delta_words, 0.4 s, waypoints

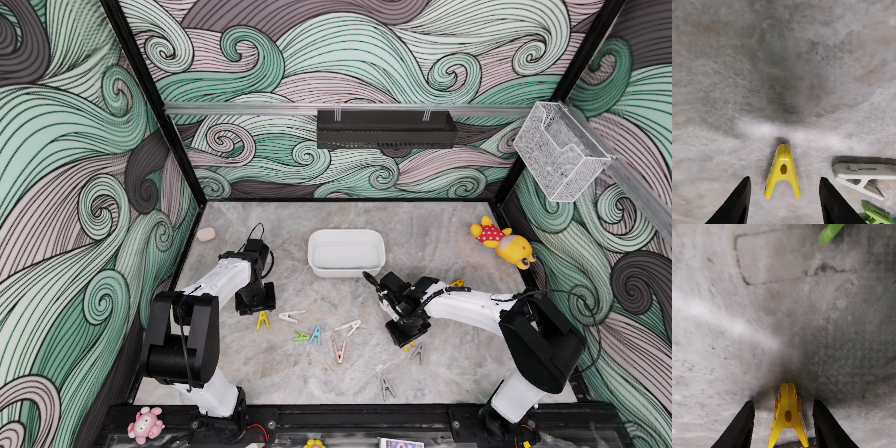R 192 859 324, 1 100 0, 87 0 50, 42. L -206 830 391, 0 100 3, 98 0 22, 49. Camera 872, 1 76 65, 100 -1 0

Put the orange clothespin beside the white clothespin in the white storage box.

R right 7 down 1 near 5 tipnear 1 tipright 1 close 42 L right 1 down 29 near 7 cw 1 close 1
